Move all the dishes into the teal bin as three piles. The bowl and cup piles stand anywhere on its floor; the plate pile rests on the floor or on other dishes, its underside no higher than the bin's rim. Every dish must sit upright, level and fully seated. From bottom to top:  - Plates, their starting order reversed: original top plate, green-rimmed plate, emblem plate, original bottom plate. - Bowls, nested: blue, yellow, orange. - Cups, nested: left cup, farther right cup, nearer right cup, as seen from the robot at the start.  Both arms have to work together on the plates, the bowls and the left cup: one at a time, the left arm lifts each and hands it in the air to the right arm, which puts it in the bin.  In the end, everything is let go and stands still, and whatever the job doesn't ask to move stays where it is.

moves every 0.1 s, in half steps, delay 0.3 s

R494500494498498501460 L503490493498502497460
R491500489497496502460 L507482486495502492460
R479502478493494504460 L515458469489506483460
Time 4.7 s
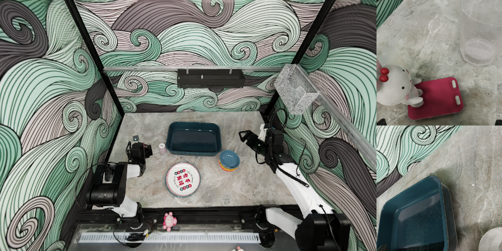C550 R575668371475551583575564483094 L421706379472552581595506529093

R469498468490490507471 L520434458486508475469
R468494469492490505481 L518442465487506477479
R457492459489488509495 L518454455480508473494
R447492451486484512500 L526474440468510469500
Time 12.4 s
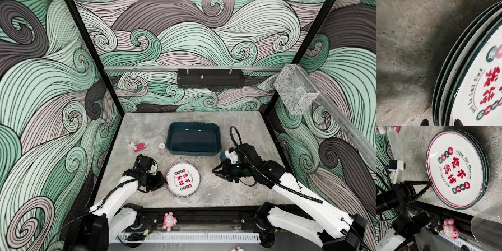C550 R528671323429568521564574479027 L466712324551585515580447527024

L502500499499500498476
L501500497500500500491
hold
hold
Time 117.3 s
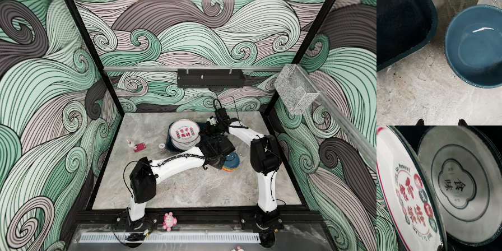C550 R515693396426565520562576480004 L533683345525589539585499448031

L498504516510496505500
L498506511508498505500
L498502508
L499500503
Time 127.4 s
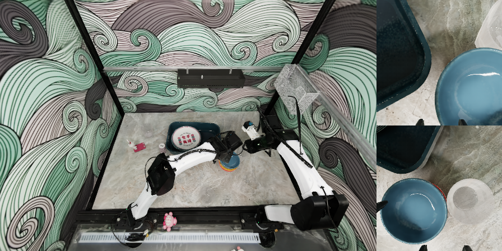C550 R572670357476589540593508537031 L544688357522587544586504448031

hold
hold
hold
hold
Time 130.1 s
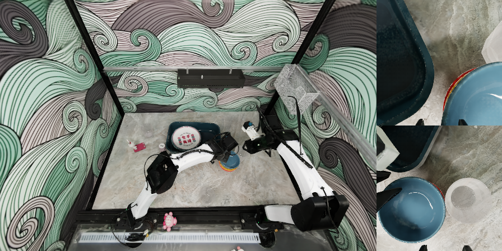C550 R573670356477589540592506538031 L545697362527585546586501449031

hold
L500500500500500500468
L500500500500500500468
L500500500500500500488
L497500499501500502495
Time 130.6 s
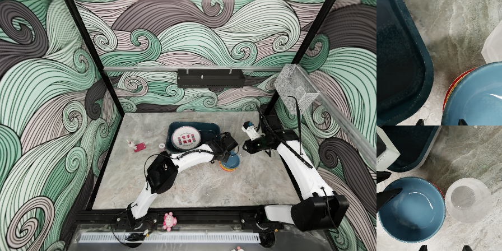C550 R573670356477589540592506538031 L545697362527585546586501449021

L499492498501500502495
L499484498501500502495
L501468497500498500495
L501456497
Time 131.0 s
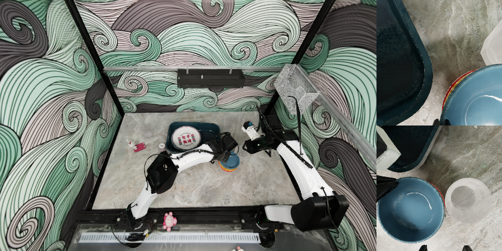C550 R573670356477589540592506538031 L545697362527585546586500449005

L502446496
L506448498501498494495
L510448501502496489495
L513450501503494486495
L516446502503492483495
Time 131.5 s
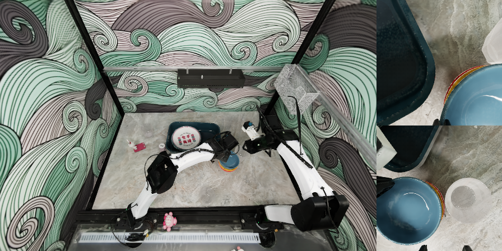C550 R573670356477589540592506538031 L544695362525586544586502449005

L518438502504492481495
L521436503503492479495
L521434503505492478495
L520432501505492478495
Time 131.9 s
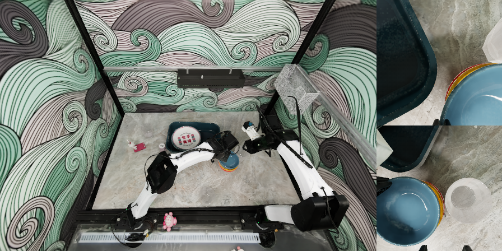C550 R573670356477589540592506538031 L543694362524587544586501449005

L518436502505494478495
L518436502506494480495
L518436502506496480495
L518436502507496481495
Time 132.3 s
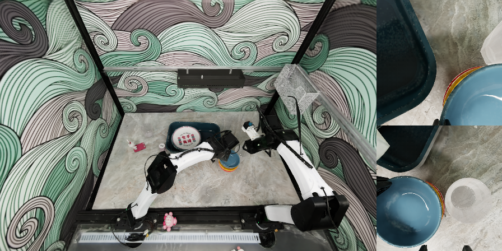C550 R573670356477589540592506538031 L544693362525586544587500451005

L518436502507496481495
L518436502507496481495
L516438502505498482495
L513444501505500485495
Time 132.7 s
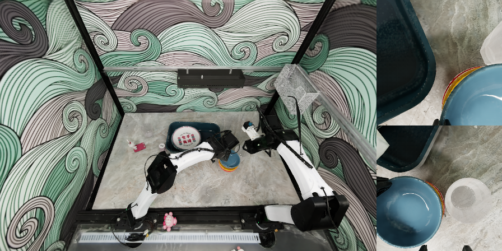C550 R573670356477589540592506538031 L544693362525586544588499452005

L509458499505500490495
L506476498504500495495
hold
L501510502
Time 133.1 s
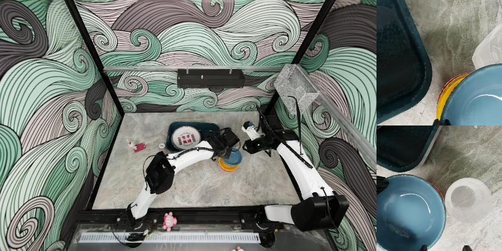C550 R573670356477589540592506538031 L546687362530584546588494453005

L499512503
L499512503
L499512503
L501512502
L499510503
L499510503
L499510503
L501510502
L501510502
L501510502
L501510502
L501506502
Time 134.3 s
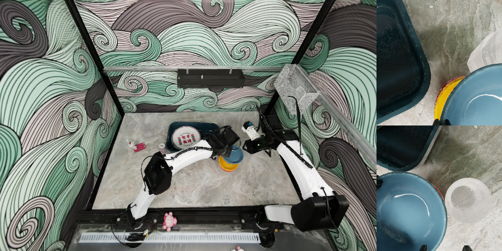C550 R573670356477589540592506538031 L546684362532582547588492454005

hold
hold
hold
hold
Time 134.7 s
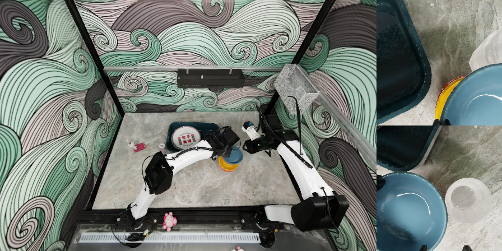C550 R573670356477589540592506538031 L546686363531583547589493454005

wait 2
R499514506503500501500
R497530509504500502500
R494542516508500505500
R493538526512500507500
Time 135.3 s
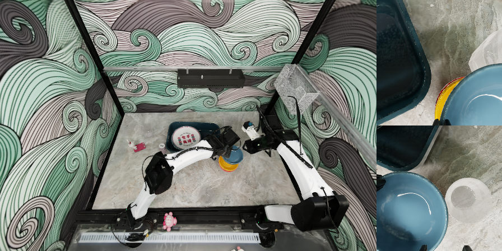C550 R573670356477589540592507538031 L546685363531583547589493454005

R492528532514500507500
R493518533515500509500
R497506528513500506500
R498504525512502504500
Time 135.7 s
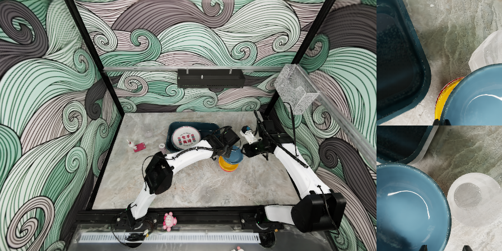C550 R572679356476589538592508538031 L546685363531583547589493454005

R498504523509502503500
R499510520508502505500
R499506517507502503500
R499508520507502503500
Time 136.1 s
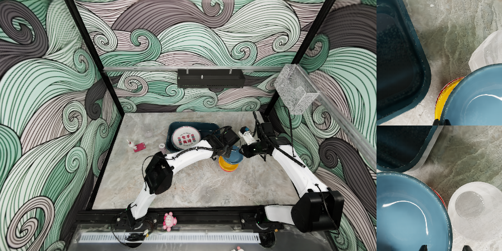C550 R571681358474587541592509539031 L546685363531583547589493454005

R499510520506504501500
R498512518
R498510516
R500506514
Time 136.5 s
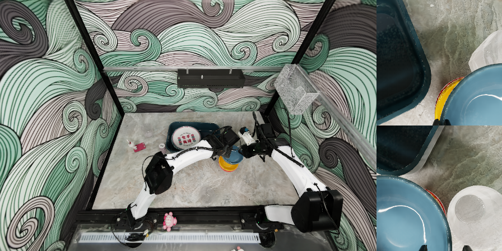C550 R571683359473587542591509540031 L546685363531583547589493454005

R502504513
R502506513
R500506512
R502504511
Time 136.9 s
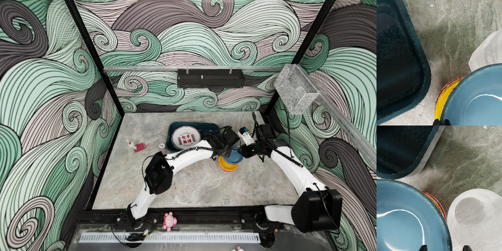C550 R570684360473586544592509539031 L546685363531583547589493454005

R502502506
R502500503
hold
hold
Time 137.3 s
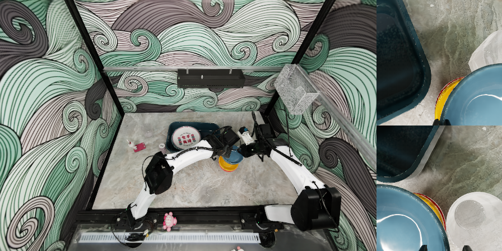C550 R570684361473586544592509539031 L546685363531583547589493454005

hold
R504504502500500500486
R503506505500500500486
R502506503500500500476
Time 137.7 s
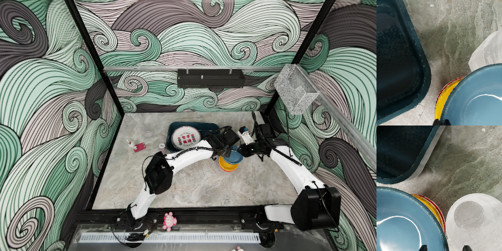C550 R570684361473585545592509538031 L546685363531583547589493454005

R503504501500500500483
R503502501500500500495
R503502501500500500495
R503502501500500500495
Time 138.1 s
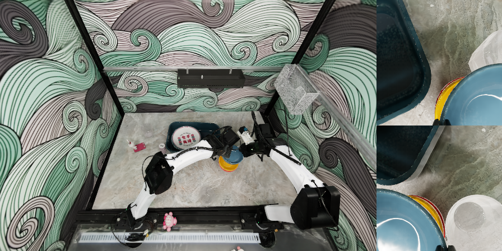C550 R570685362473585544592509538006 L546685363531583547589493454005

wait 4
L500500500499500498521
L500500500499500498521
L502500499499500498516
R499492503 L499504496
R499490503 L497506495
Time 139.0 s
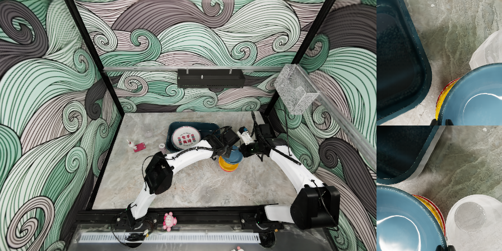C550 R570686361473586544592509539006 L546685363531583547589493454017

R499490503 L497506495
R497490502 L495496492
R497490502 L491486487
R498490504 L484464479
R499490503 L480442473
R492490510503496501496 L479432471
R485490517503492501496 L480432473
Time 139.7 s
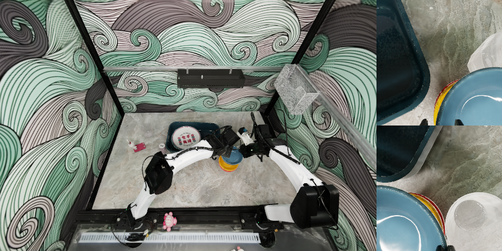C550 R570686361473586543592509539006 L546685363531582547589493454025

R469490540502482499496 L480454480
R453494557499472498496 L481478486
R437500568496464498496 L485492491
R432504564494460499496 L486494493
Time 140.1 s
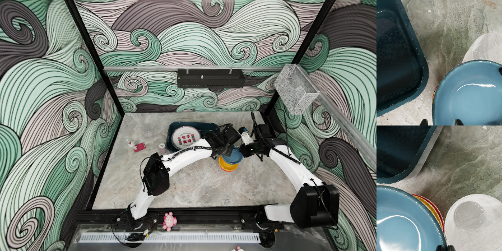C550 R570685362473586544592509539006 L545677360533582547588492454025

R436504552494462502496 L488492493
R435502550494460502496 L488492493
R434504548491460501496 L491490494
R434506545490460499496 L493490497
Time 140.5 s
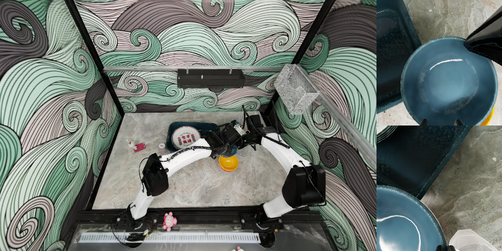C550 R562685375469586540585506553006 L544676359532582547588492454025

R433510544488460500496 L495498496
R433512539487458499496 L496510498
R436512534486460500496 L496522498
R439516530486460500496 L495554496
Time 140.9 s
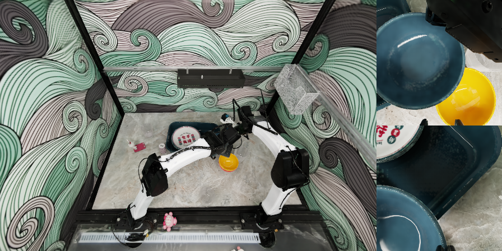C550 R555684385464587535576505565005 L543676359531583546588493454025

R444520520483462499496 L496574498503496501500
R454522506483470499496 L499570498
R468528487481478500496 L505558504505496497500
R479530471481484500496 L507542507506496494500
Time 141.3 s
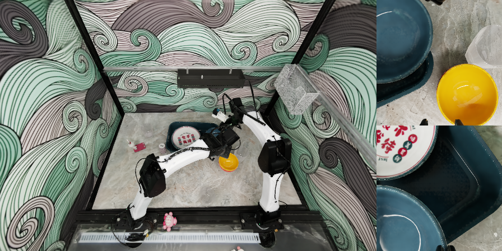C550 R546683397460587529563504577005 L542676358531583546588493454025

R484526472482488502496 L504536509506496494500
R484524479487490502496 L503532508507496496500
R482522483488492503496 L502528506507496496500
R482522483488492503496 L502524506505496497500
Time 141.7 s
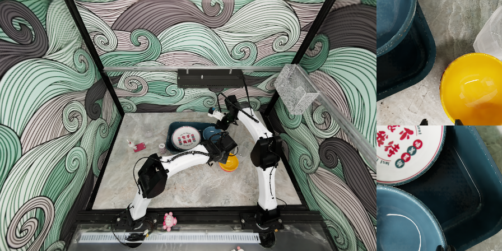C550 R541685401459588522554504584005 L541688356529584545589494455025

R484520482488494503496 L501524504505496497500
R484518482488494503496 L501524504
R485518481488494503496 L498528504
R485518481488494503496 L498526504
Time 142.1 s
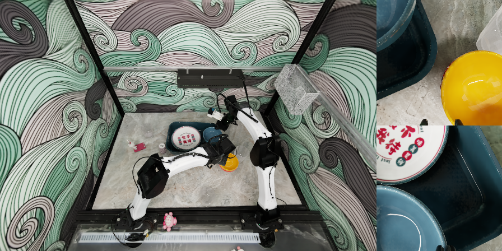C550 R541686401459589521553505585005 L541692356530584546589493456025

R488516482488496503496 L499518506
R491510487492498503496 L499514506
R496502493 L499512506
L496512505
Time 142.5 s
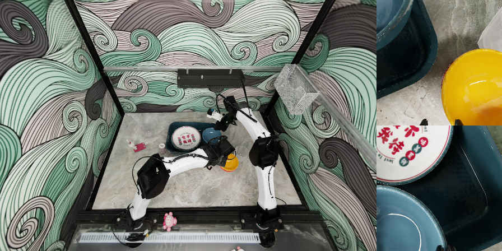C550 R540687400458589518551507585005 L540694355530583547590493456025

L496512505
L495512503
L497510502
L499506503
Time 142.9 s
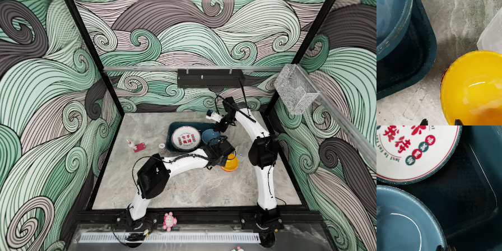C550 R539688399457589515551510586005 L541694356530583547590492456025

hold
hold
hold
L500504500
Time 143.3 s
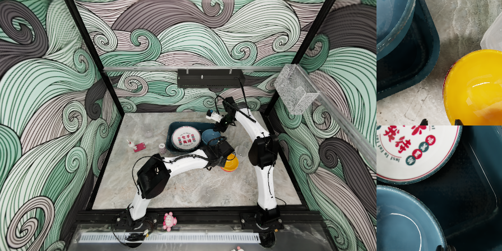C550 R539688399457589515551510586005 L540695356530582548590493457025

L499504498
hold
L499504498
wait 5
R502512499502498499496 L505510504
R501526497502494499496 L508520509
R496538498502482499496 L515534516
R489534502507472500496 L521548522
R484534508510464501496 L521556522
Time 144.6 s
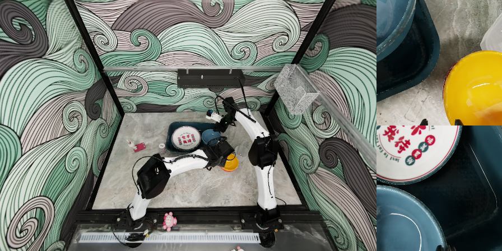C550 R539688399457589515551510586005 L540695356530582549590493457025

R479548509507460500496 L519552518
R478560507504460499496 L518534520
R479560501503462498496 L518520520
R483546497502470499496 L515518519
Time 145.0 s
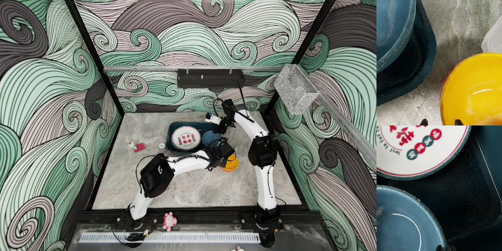C550 R538693399456589513541508591005 L542700357530582548590493457025

R488536496501478502496 L512516518
R491530497501486502496 L510514515
R492530495499492503496 L507514514
R494536494496494501496 L507512514
